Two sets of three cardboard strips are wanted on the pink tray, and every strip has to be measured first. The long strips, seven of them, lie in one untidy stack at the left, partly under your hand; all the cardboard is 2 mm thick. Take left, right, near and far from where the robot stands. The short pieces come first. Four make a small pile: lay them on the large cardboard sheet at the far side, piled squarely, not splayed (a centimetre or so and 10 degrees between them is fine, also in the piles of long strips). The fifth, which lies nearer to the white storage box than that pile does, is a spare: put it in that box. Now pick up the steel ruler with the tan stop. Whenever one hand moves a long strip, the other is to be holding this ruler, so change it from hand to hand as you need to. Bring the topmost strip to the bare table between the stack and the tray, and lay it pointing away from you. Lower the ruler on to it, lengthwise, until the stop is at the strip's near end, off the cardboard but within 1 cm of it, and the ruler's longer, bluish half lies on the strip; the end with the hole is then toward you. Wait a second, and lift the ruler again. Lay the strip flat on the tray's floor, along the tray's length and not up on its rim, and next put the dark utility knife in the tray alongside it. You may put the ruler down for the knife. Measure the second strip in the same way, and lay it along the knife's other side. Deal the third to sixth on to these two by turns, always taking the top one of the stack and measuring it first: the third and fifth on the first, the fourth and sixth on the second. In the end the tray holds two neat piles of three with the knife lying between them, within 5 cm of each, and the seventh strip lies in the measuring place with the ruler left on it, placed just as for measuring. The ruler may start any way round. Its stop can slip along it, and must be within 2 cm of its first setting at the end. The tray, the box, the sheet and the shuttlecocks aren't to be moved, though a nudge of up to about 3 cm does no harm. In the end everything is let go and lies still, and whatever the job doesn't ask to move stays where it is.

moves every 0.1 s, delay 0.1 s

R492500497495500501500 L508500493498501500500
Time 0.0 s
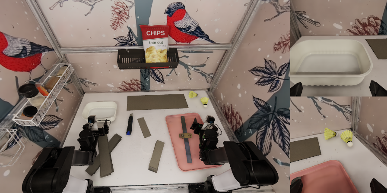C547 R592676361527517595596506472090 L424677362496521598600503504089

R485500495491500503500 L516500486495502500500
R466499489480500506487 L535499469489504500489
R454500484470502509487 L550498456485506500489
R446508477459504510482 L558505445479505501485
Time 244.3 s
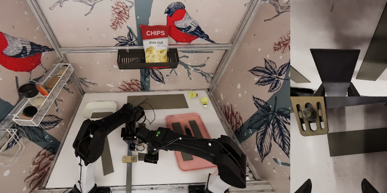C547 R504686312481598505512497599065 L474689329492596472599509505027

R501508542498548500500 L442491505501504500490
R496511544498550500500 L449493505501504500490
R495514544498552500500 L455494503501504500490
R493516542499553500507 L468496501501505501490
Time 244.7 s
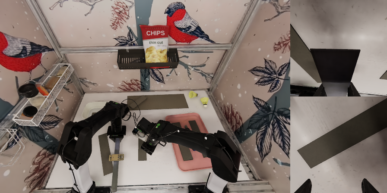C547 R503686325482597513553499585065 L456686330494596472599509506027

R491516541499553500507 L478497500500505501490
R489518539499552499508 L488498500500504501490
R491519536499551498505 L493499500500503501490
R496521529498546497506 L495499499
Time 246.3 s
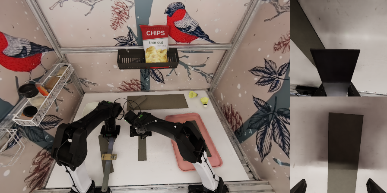C547 R491696348495597525600503506079 L449685331491596473600509502027

R510525501499503494500
R510524501498503494500
R510522501499503495500
R510522501499503494500
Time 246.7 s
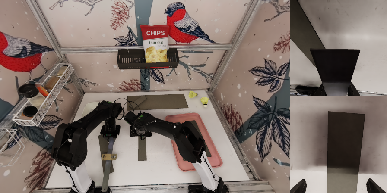C547 R491697348495597525600503505079 L448685331491596473600510502027

R511522500498503494500
R510520500498502495500
R508513499499502496500
R504504500
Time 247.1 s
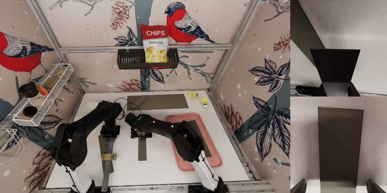C547 R493702348499597524600500504079 L448685331491596473600510502027

hold
hold
hold
hold
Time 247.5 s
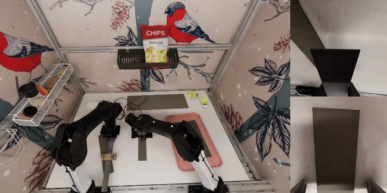C547 R494702348501597525600499502079 L448685331491596473600510502027

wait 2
R500501499499499500460
R500501499499499500460
R501501499499499500479
R501501498499499500490
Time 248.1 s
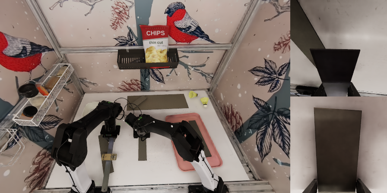C547 R494702348500597525600499502050 L448685331491596473600510502027

R501501498499500500490
R501501498499500500490
R501491498
R501481499
R501469499
R499458501
R513451503502499502490
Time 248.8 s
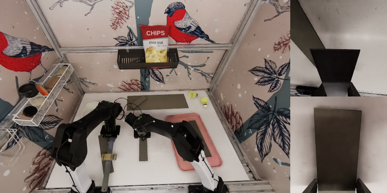C547 R495700347503597523600496502050 L448685331491596473600510502027

R531449504502498503490
R559457504502498503490
R576464507502497504490
R581473508503496505490
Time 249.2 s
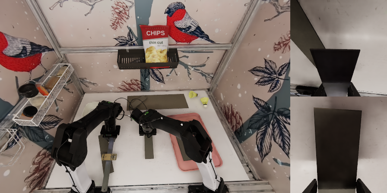C547 R508692347505598521600494502050 L448685331491596473600510502027

R574478511505494506490
R569481512506492507490
R567481513506490507490
R569481515507490507490
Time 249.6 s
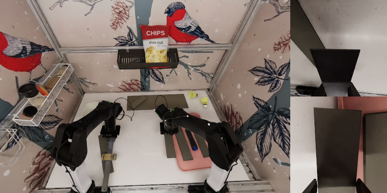C547 R539691347506598518600493501050 L448685331491596473600510502027

R570482515507489507490
R570483514507488506490 L509501500
R568483513507487505490 L517501499
R560485513508487504490 L534502499
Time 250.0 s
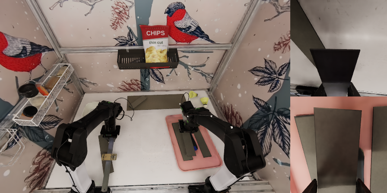C547 R567690349503599517600496501050 L449685331491596473600510502027

R552486512508487504490 L548504500
R535495512508488504490 L558506502
R522502512508489503490 L560509502499497499490
R507511511508490503490 L558511500498495500490
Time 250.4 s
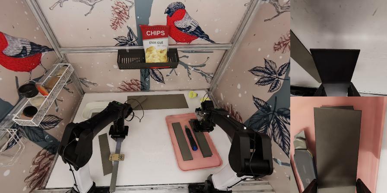C547 R587691350501598518600498505050 L463685330490596476600510498027

R498516512507492503490 L557512498498495500490
R494513513507494503490 L551513497498495500490
R495506515507496503490 L546515497498495500490
R496501516508497502490 L533513497497495501490
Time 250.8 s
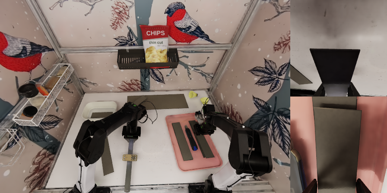C547 R589698349499599517599499511050 L479687330491597476600509498027

R496500515507498502490 L525511499498495501490
R496501512506498502490 L515508499498496501490
R496501512506498503490 L509507499498497501490
R496498511506498503490 L507506499498498501490
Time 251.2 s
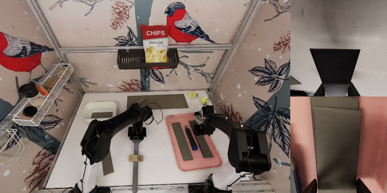C547 R589700350499598519599499512050 L486689330491597476600509501027

R496497509505499503490 L506507499
R496497508504499502490 L506507499
R496496508503499502490 L506507499
R496496508503499502490 L505506499
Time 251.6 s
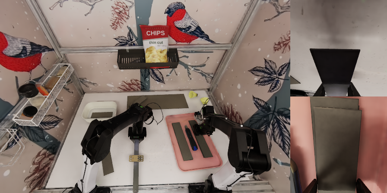C547 R589700351499598521599499512050 L486689330491596475600510502027

R496496507503499502490 L504503500
R496496507503499502490 L502501500
R496496506503499502490
R497496505503499501490
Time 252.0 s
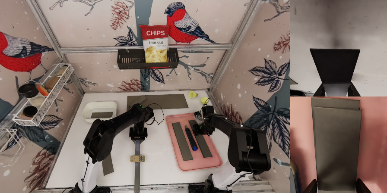C547 R588701352497598522599500512050 L487690330491596474599510502027

R499496505
R500496503
R500497502
R500497502
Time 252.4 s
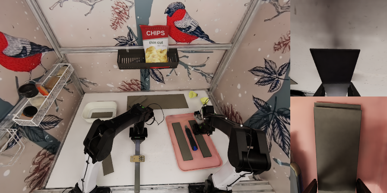C547 R588700352497597523599500512050 L487690330491596474599510502027

R501497501
R501497501
R501497501
R500497501
R500498501
R500497501
R501498501
R501498501
R501498501
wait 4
R500500500500500500514
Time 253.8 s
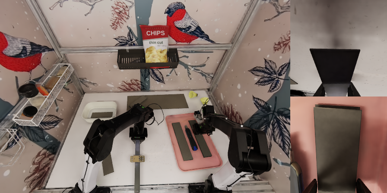C547 R588700353497597524599500513050 L487690330491596474599510502027

R500500500500500500513
R500500500500500500510
hold
hold
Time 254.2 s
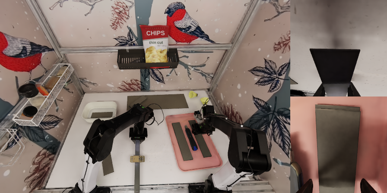C547 R588700353497597524599500513062 L487691329491596474599510502027

hold
R500491500
R500481500
R492463495499496500500
R483451487498492500500
R461465469496479499500
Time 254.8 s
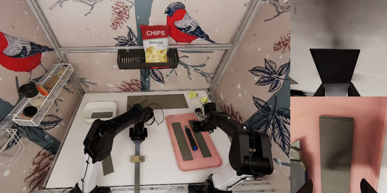C547 R587689355497596528599499515062 L487691329491596473599510502027

R441485453493468498500
R429506441490460497500
R429517437489458496500
R432517439490458496500
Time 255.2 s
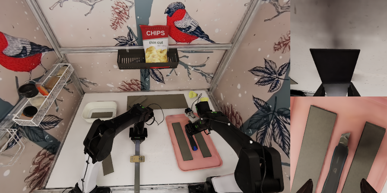C547 R569682345491596527589496545062 L487691329491596473599510502027

R433513443493459496500
R434511445494459495500
R435512445494460495500
R439513446494461494500
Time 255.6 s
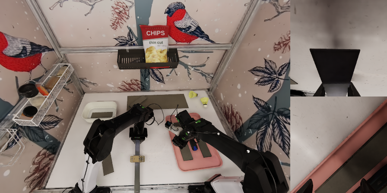C547 R541684327482597517552495585062 L487691330491596474599510502027

R441514448495461493500
R446514455495464492500
R448511463497467493500
R457510474497477494500
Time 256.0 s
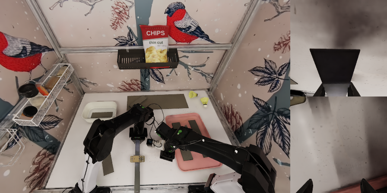C547 R522686313480598507517496599062 L487691330491596474599510502027

R463511480498484494500
R468512488498493495500
R468513492498497495500
R472513496498500495500
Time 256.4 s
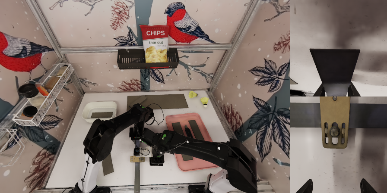C547 R506687307481598503497496600062 L487691330491596474599510502027

R476513498498502496500
R483512498498503496500
R487511498498503496500
R489511497498502496500
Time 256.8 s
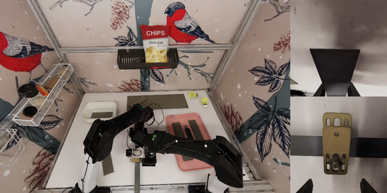C547 R499687307481598503496496600062 L487691330491596474599510502027

R491511497498502495500
R497512496498502495500
R501512496498502495500
R505512496498502494500
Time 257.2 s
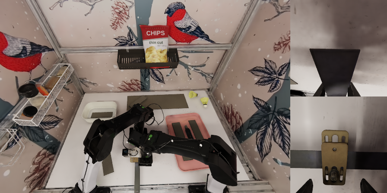C547 R495687307480598503497496600062 L487691330491596474599510502027

R505512496498502494500
R505512496498502494500
R505512496498501494500
R505511496498501495500
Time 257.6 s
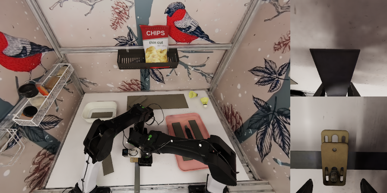C547 R495688307481598503497496600062 L487691330491596474599510502027

R504506498499501497500
R502502499
hold
hold
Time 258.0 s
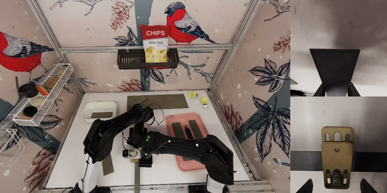C547 R496690306485599502498497600062 L487691330491596474599510502027

hold
R500501499500500500486
R501501498500500500486
R501501498500500500462
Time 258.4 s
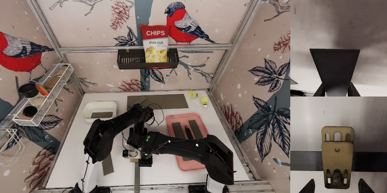C547 R496690306485599502499497600053 L487691330491596474599510502027

R501501499500500500469
R501501500500500500484
R501501500500500500487
R501500500500500500487
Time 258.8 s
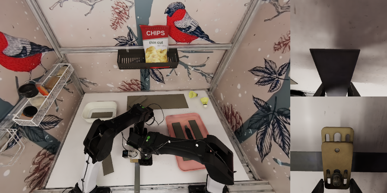C547 R496690306485599503499497600032 L487691329491596474599510502027

R501501500500500500487
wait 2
L500499500500500500524
L500499500500500500524
L500499500500500500516
R499498500
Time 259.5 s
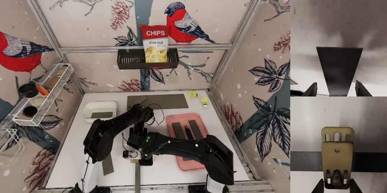C547 R497691306486599502499497600032 L487691330491596474599510502049

R498497501
R498497500
R498497500 L500491502500500500505
R498497500 L500484504500500500505
R498498500 L500478506500500499507
R498498500 L499477507500500499505
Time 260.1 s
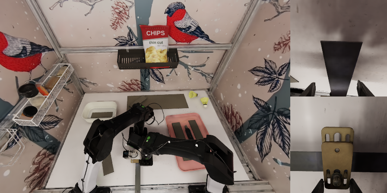C547 R497691306486599502499497600032 L487688330491596474599510502055

R502498498499500502490 L475487503504496500506
R505498496 L450496502508492500500
R516499491497500505490 L429504502513488500505
R525498486496500507490 L424507511519487498500
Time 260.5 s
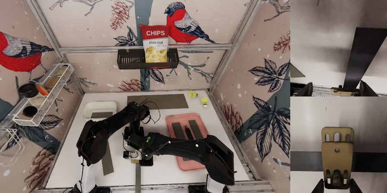C547 R499692304485599501498498600032 L475685327492596474599511510063

R531497482495500509490 L427512517523488498505
R531496483495500511490 L429516519524488498500
R529497484495500512490 L432517520524490499500
R527499484495499512490 L435515521523491500500
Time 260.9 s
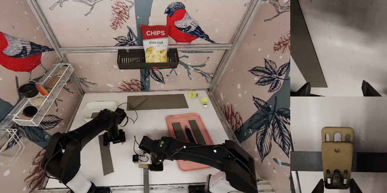C547 R511691298478598496500504600032 L449689325497599489596506529067

R518499488496499510490 L448515522520494501500
R510499491497498508490 L459516521518496501500
R502499496498498506490 L476522519513500501500
R499500498498498504490 L486526517510501501500
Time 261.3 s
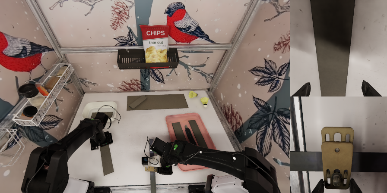C547 R517691294472596493500507600032 L436694326498600501593502537067

R498500500499498503490 L494522517508502501500
L496519516507502501500
L496516514505501502500
L496514512504500502500
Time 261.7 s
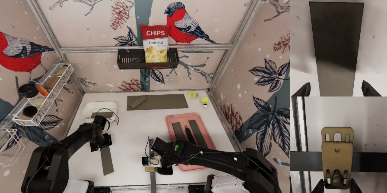C547 R517691294471595492499508600032 L434700328498600506593499536067

L496513510503500502500
L496512508503500502500
L495510507
L495508506
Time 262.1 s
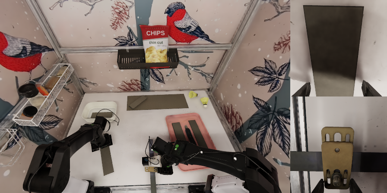C547 R516691294470595492498508600032 L434702329498600507593499536067

L495506506
L495506505
L495506505
L495506505
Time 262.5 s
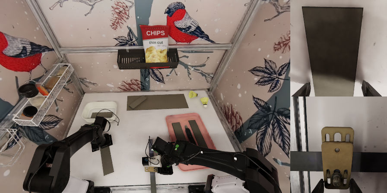C547 R516691294469595492498508600032 L434702329498600508594499535067

L496505504
L497503503
L498501503
L498502502
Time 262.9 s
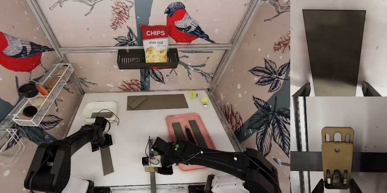C547 R516691294469595492498508600032 L434703330497600508594500535067

L498501502
L498501502
L498501502501499501476
L498501502501499501476
L499501502500500500487
L499501502500500500488
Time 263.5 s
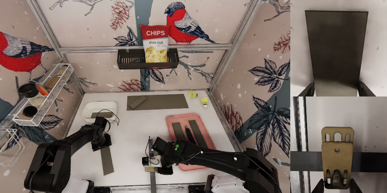C547 R516691294469595492498508600032 L433703330497600508594500535056

L499500502500500500488
L499501502500500500488
L499491502
L499482502
L513467506500502500490
L528452511501505500490
L553458517502508499490
L571472517501510499490
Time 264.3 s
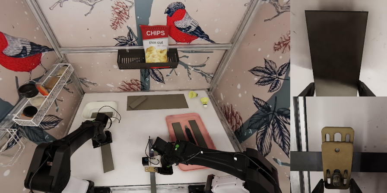C547 R516691294469595492498508600032 L440693335497599511596500530056

L578489514498510500490
L578497515496509500490
L574495517498507500490
L572491520500507500490
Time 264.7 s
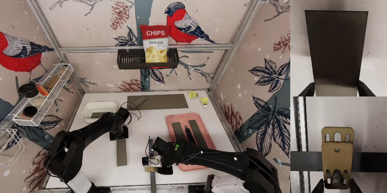C547 R516691294469595492498508600032 L463693340498600510599500515056

L563491516500506500490
L554492512499505500490
L541495506498504501490
L534497504498504501490
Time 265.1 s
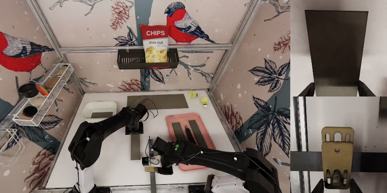C547 R516691294469595492498508600032 L484692348500599511600499505056

L526501501498503501490
L522505500
L514511498
L509515497
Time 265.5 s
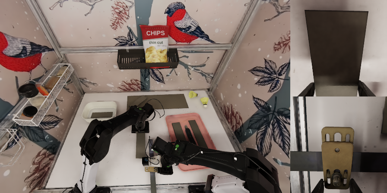C547 R516691294469595492498508600032 L492695350500599510600500501056

L506512497
L505510497
L504510496
L504510496
